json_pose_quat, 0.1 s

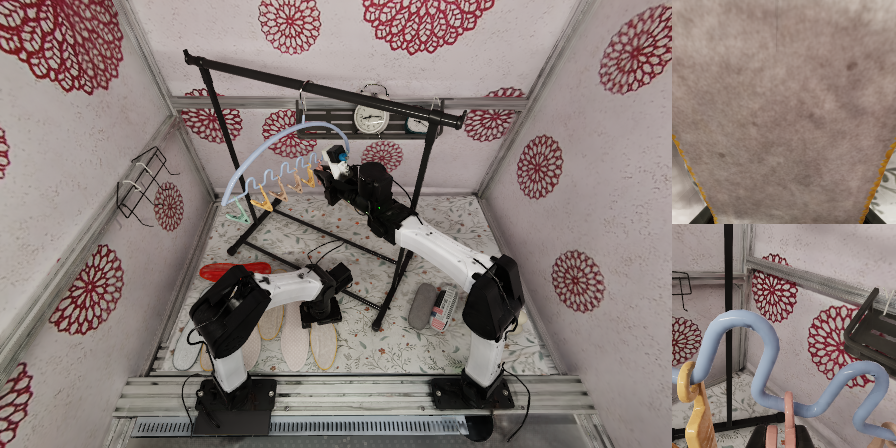R 452 87 390, 70 71 -2, 71 -70 13, 15. L 191 92 18, -5 0 -100, 20 -98 -1, 63. Camera -121 49 865, 64 0 -77, -1 -100 0
{"right": {"position": [0.452, 0.087, 0.390], "rotation": [0.227, -0.642, -0.317, -0.661], "gripper": 0.015}, "left": {"position": [0.191, 0.092, 0.018], "rotation": [0.004, -0.995, -0.099, 0.024], "gripper": 0.063}}

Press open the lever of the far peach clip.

{"right": {"position": [0.452, 0.086, 0.390], "rotation": [0.228, -0.642, -0.316, -0.660], "gripper": 0.000}, "left": {"gripper": 0.076}}
